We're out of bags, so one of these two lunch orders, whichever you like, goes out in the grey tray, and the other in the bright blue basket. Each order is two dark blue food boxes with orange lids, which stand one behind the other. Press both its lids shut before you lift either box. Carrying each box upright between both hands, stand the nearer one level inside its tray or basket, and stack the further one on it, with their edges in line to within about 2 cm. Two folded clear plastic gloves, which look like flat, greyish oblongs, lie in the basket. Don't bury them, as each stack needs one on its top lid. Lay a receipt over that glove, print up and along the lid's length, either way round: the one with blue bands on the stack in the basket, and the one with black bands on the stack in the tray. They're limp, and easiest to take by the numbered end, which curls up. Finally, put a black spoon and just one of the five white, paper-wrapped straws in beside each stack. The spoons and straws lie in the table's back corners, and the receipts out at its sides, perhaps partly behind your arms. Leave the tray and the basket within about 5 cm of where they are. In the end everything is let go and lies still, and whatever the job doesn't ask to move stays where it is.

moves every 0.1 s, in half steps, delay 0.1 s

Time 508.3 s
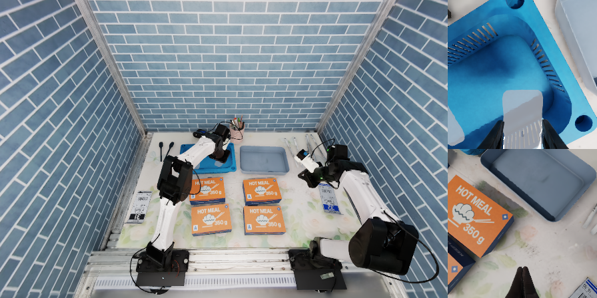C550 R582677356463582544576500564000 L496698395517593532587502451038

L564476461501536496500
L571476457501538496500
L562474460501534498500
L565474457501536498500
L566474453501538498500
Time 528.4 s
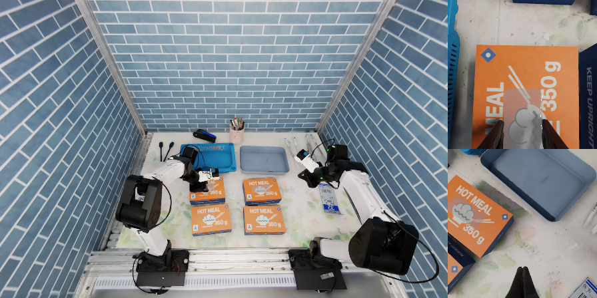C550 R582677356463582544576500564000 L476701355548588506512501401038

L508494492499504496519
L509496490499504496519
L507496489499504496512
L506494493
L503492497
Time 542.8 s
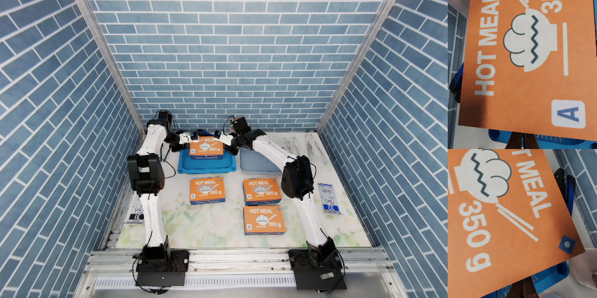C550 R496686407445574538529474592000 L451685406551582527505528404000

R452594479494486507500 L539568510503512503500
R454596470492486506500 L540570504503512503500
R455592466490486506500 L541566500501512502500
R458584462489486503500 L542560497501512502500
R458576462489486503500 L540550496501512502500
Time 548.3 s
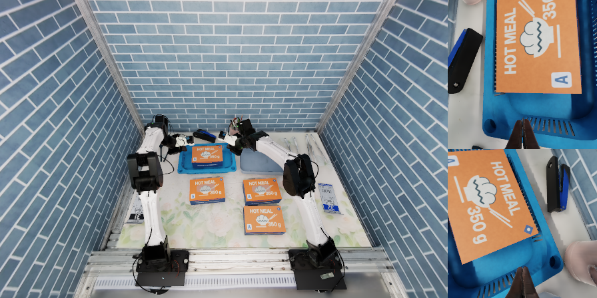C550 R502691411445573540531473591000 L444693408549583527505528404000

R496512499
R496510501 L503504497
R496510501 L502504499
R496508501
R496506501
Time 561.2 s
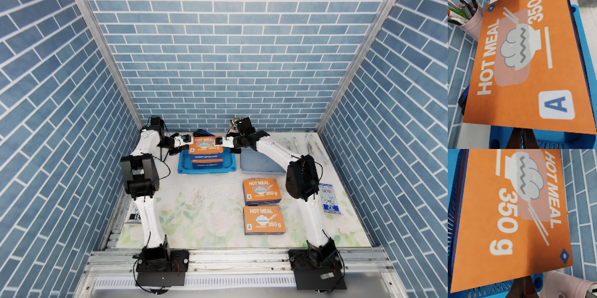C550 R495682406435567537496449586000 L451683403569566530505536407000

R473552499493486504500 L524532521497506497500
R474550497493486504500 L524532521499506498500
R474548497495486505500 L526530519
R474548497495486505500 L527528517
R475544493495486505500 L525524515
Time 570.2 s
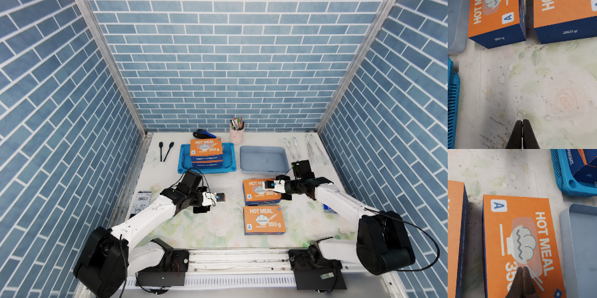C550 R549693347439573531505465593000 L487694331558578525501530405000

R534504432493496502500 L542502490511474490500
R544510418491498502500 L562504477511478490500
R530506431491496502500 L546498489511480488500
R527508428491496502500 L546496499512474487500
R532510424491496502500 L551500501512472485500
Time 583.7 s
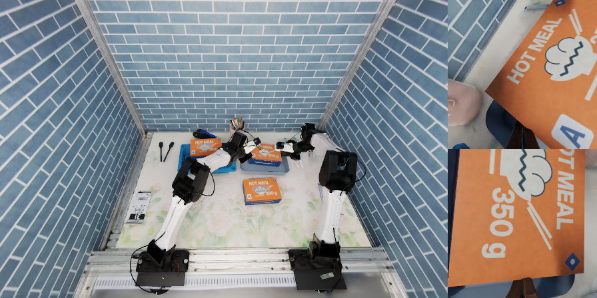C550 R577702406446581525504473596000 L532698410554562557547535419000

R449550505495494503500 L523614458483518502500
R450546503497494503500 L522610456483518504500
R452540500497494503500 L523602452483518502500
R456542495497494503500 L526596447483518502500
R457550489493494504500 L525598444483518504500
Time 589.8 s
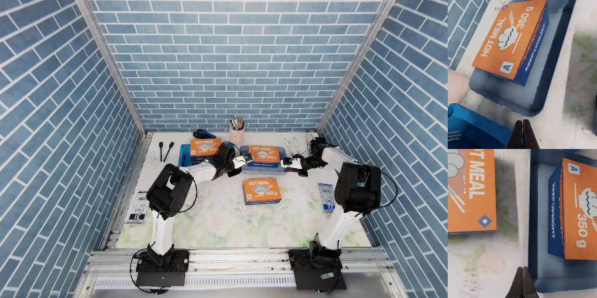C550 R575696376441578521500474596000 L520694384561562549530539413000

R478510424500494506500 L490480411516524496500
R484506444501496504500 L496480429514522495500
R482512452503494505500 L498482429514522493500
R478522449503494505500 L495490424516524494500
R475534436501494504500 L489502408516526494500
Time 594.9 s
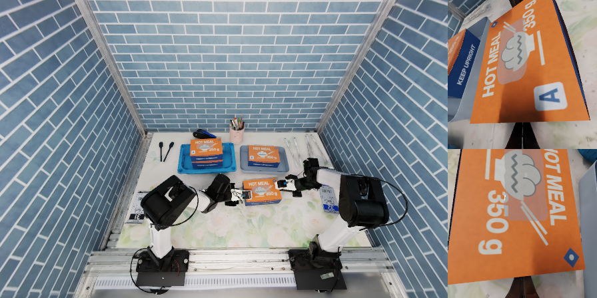C550 R565708355436575517493473596000 L521708351576553536505551414000

R488488497503498505500 L514472508506502491500
R491488496503498505500 L514474508506502491500
R489490495500498506500 L515472506506504491500
R485488494500496508500 L517468506506504491500
R486480492500496508500 L517458506507504489500
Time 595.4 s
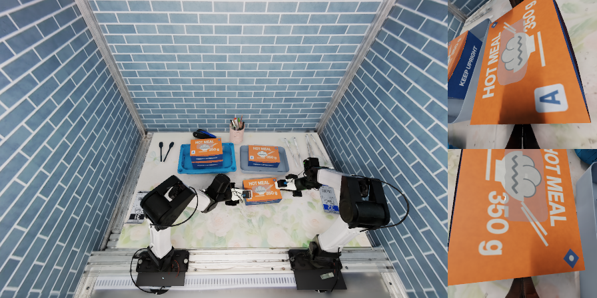C550 R565707355436575518493472596000 L521707352577553536505552414000

R485470494500496508500 L517448505507504489500
R485462494500498508500 L517442505507504489500
R486456496500498508500 L519438507507504489500
R485468494500498508500 L517450505507504489500
R485478494498496508500 L517462505506504491500
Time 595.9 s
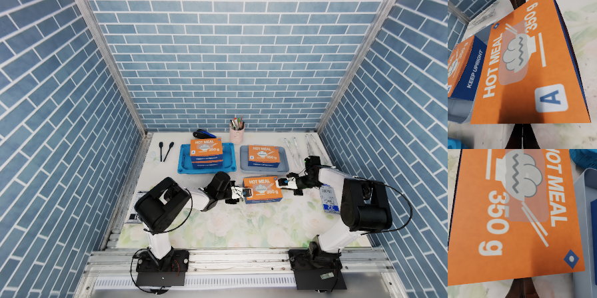C550 R565702355436574518493471595000 L522702352577552537505552415000

R485488494498496508500 L517472505506504491500
R485490494498496508500 L517474505506504491500
R485490494498496508500 L517474505506504491500
R485490496498496508500 L519474505506504491500
R485490496498496508500 L519474505507504489500
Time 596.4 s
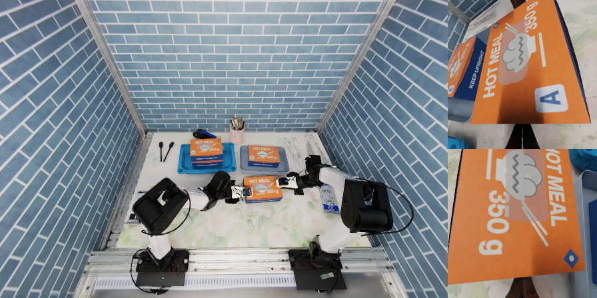C550 R565702355436575518493472596000 L521701351577553536505552415000

R486490496500496508500 L519472505507504489500
R486492496500496508500 L519472505507504489500
R485492496500496508500 L519472505507504489500
R492474490495500505500 L508466508502500494500
R498456483489502503500 L497458512498496499500
R498430483491502504500 L497434510
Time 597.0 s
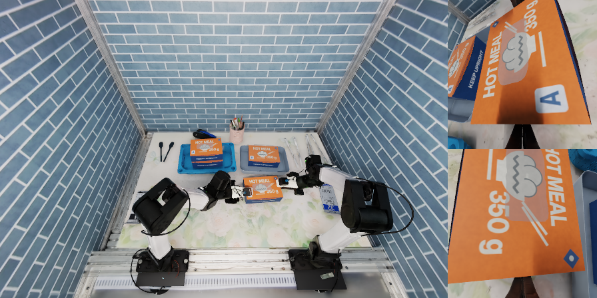C550 R565700354436575516494474596000 L521700351576554536504551414000

R499418487493500502500 L497420510499498498500
R500416500495500505500 L502416515499502498500
R499422510497502505500 L505420520499506498500
R504448534496504509500 L512454540498510499500
R506470555495504511500 L516486556496514501500
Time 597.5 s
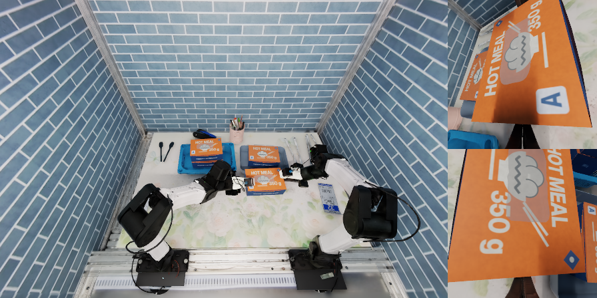C550 R566685357436574518494472596000 L522684355577552537506552415000

R505490553493504513500 L518512550493514502500
R505502561493504513500 L519538555491516504500
R506502566492504514500 L517548554488516505500
R505496561496504514500 L515542545490514506500
R503496569498504514500 L517540552490514506500
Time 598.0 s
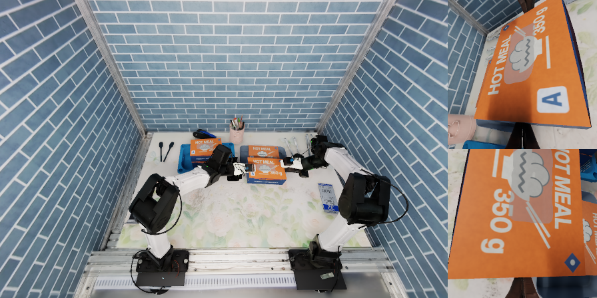C550 R569683369435574518497474596000 L524680370579550535503553415000

R505496569496506514500 L517542554488516505500
R502498563496506514500 L515544547488514505500
R501500566496506515500 L517552548486514505500
R503502569494506515500 L517560546484516506500
R502500563496506515500 L517558538484514506500
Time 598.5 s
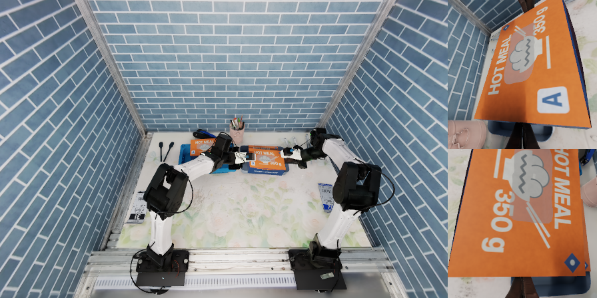C550 R571683382434573519500474597000 L527680384580551532500553415000

R501500566496504515500 L517564539482516506500
R501502566494504515500 L517568539480516507500
R501500560494504515500 L517564531480516505500
R498502557496504514500 L516566527482514506500
R496504547495504513500 L516566517480514505500
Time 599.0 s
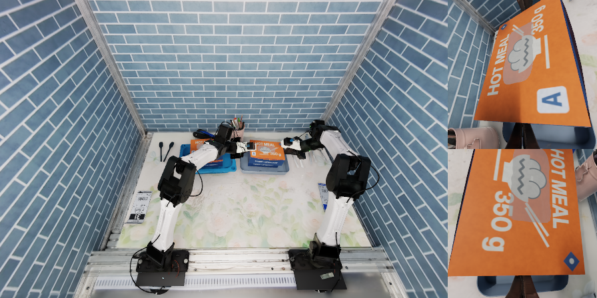C550 R574683396432571521503474596000 L530681399581551529497553415000

R499504553496504514500 L519562522483514504500
R498506549498504514500 L518560517483514504500
R495512536497502512500 L515566506483512504500
R493518525497502512500 L515568498485512502500
R492518523497502510500 L515568491485510502500
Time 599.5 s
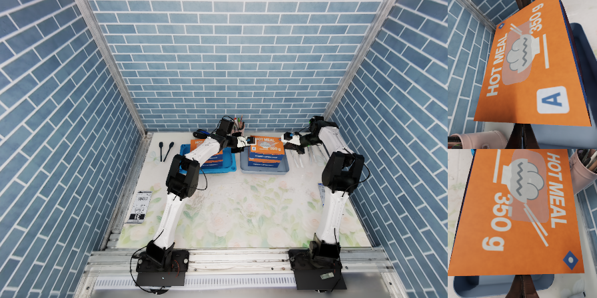C550 R575683404432569523505473596000 L531682407581551528495553415000

R493520521499502510500 L515568491485510502500
R493518525502500509500 L514564493487510501500
R493516527502500509500 L516560496487510501500
R493516527502500509500 L516560496488510499500
R492516523502500509500 L515558491487508501500
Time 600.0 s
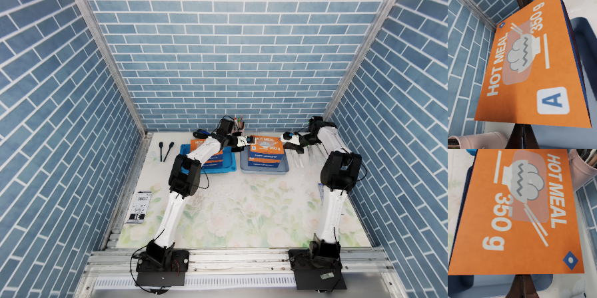C550 R576685406432569524506473596000 L532684411581551528495554416000

R492514516500500508500 L515558483487510501500
R492510514502500509500 L513556481487510501500
R490508514502500509500 L513554481487510501500
R491508512502500509500 L513554481487510501500
R491508512502500509500 L513554481487508501500
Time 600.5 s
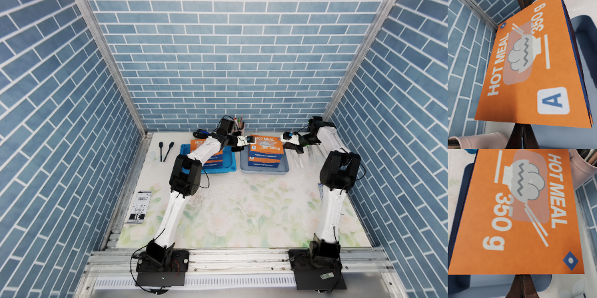C550 R576686407432569524506473596000 L532685412582551528495554416000

R491508510500500508500 L512550478487508501500
R490506508500500506500 L511536480489506501500
R490502506 L511520480492506500500
R491500504 L511518482494506500500
R491500502 L511518482494506500500
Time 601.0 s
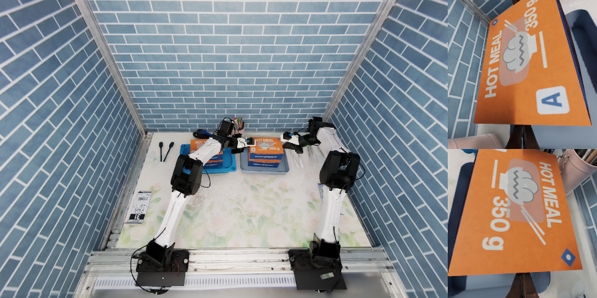C550 R576687409431568525507472596000 L532689411581552526494551414000

R489500501 L511518482494506500500
R490502499 L511516482494506498500
R490502499 L511516482494506498500
R489518493 L511528480494506498500
R489534487497498503500 L511540480496506499500
R489540485 L509552480496506499500
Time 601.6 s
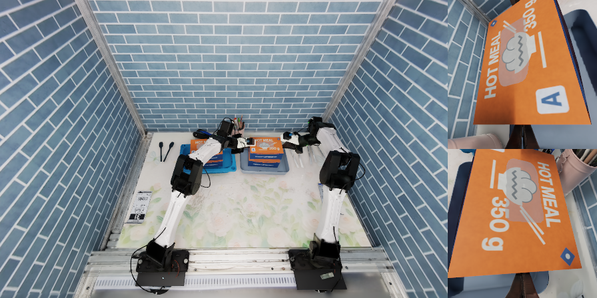C550 R576689409430567525507472596000 L532690411581553525494551414000

R491528487498498501500 L509554480494506500500
R490524489497498497500 L508558477493504502500
R493534486493498494500 L507568475490502506500
R493532486493498494500 L507568475488502507500
R493530486494498492500 L505566474487500509500
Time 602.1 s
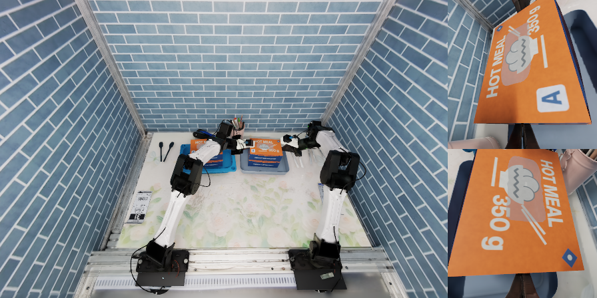C550 R576692408428564525509473596000 L532691411584549525494553415000

R518532488491502485500 L480564491486494515500
R543532493490506481500 L453562504485486519500
R559532495491508477500 L434560516482482522500
R562520493491508477500 L434548514482482520500
R561512495493506480500 L435536512485484519500
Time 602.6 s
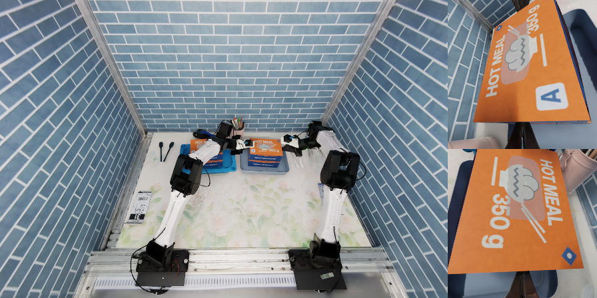C550 R576691408428565525509473596000 L532691411584549524494553415000

R555494494494504482500 L440508509487486517500
R556482492494504482500 L439480511490486514500
R551478488491504485500 L445454513495488511500
R545478487491504487500 L450438510498490508500
R535490486490502489500 L457438505500490508500
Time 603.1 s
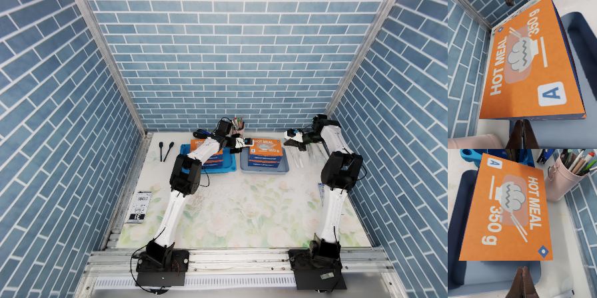C550 R578680409428564527507468595000 L531688411583551523492552415000

R529500485490502491500 L463442501500492506500
R532520488488502489500 L462470503496490509500
R534532488489504487500 L460494504493488511500
R537542493489504485500 L459510506491488512500
R539544494489506485500 L457518507488486513500
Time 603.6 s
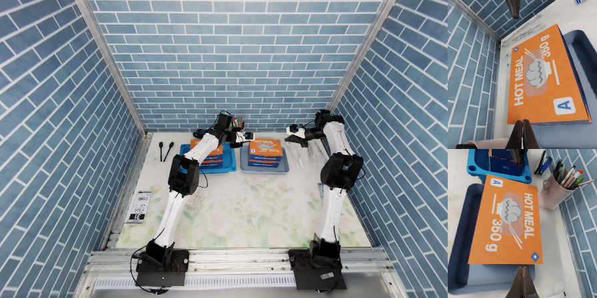C550 R577673408426562526507468594000 L531677411585547523492556418000

R539544494489506485500 L457518507490486514500
R538544496489506485500 L456516509490486514500
R536542495489506485500 L460514510493486513500
R532540496489504485500 L466510512496488509500
R524530496493504486500 L475508510498490508500
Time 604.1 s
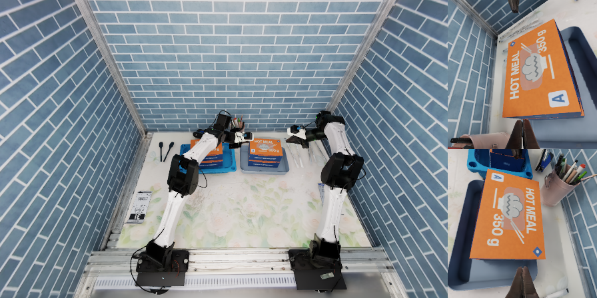C550 R580676408427563526507470595000 L528678411583550524492553415000

R513518497497502489500 L489512503497494505500
R506504500500500494500 L499516498
R503490505 L503518495
R501486504 L505514495
R499488504 L505508497
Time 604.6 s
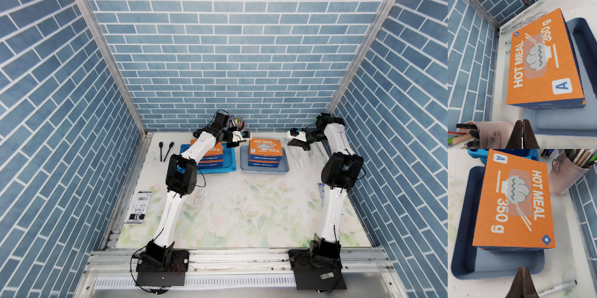C550 R582679407431568524507472596000 L525678412580553527494552415000

L504504499
L504502499
L504502499
hold
hold
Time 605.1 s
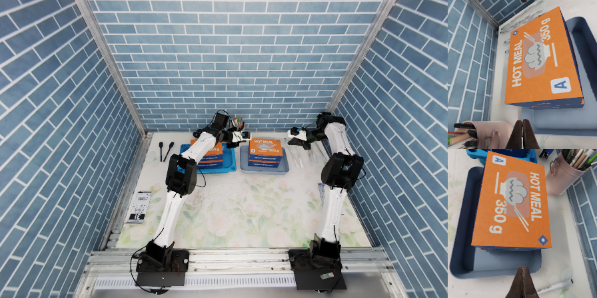C550 R582679407431568525506472596000 L525679412580553527494552415000

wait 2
R504504491498512501514 L494504482497490497514
R511506480495524503505 L487506463493480494505
R519502466496538507500 L470498447490466491500
R530472473507548506500 L465462454498454485500
R538452481515554504506 L458436464505448481506
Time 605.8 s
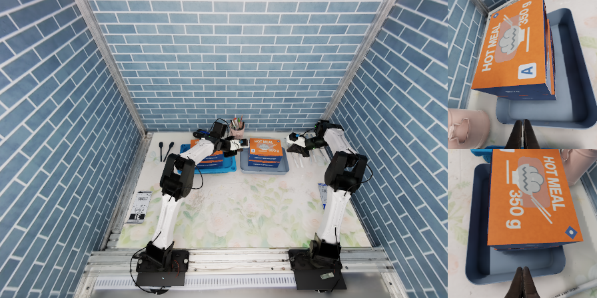C550 R582687400431568523516484597001 L521688402577558527501541409001

R538452489517556505506 L451434475508444477507
R536464489514558508506 L443444479506442477507
R537476487512558509505 L438460478502440478500
R539478485512560509505 L436466475499440479500
R541474486513560507500 L434464475499440479500
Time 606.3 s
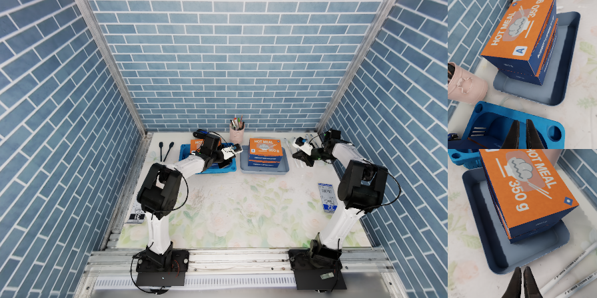C550 R587686391438565544547486587005 L509684390569555548532536413006

R541470484514560508500 L432462474499440479500
R541468484514560508500 L431464472499440479500
R544470482514560510500 L428468469499438479505
R544470482514560510500 L426474466497438479505
R544472481512560509500 L422478465497438481500
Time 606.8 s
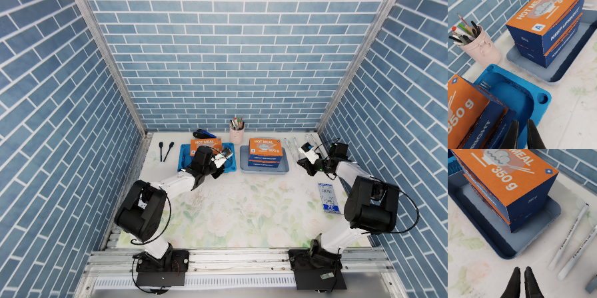C550 R592687382452563562574491566006 L496682379554553566562528427009

R545472479512562509500 L420478465495438480500
R545472477514562510505 L421482463495438480500
R546474473514562510505 L418490458492438481500
R546476473514562510505 L413500453488438484505
R546476473514562510500 L410506450485436486505
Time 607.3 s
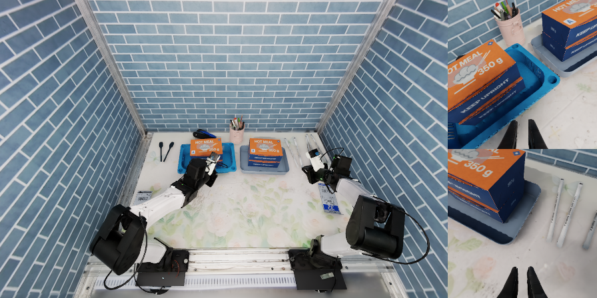C550 R597688373473561574593499536012 L481679368534551579587517453012

R547476471512562509500 L408510447485436486505
R545476468512562509500 L407514445485436488500
R547476469512564509500 L405518442483436487500
R548480465512564509500 L404520440482436489500
R546484465512564509500 L403520437482436489500
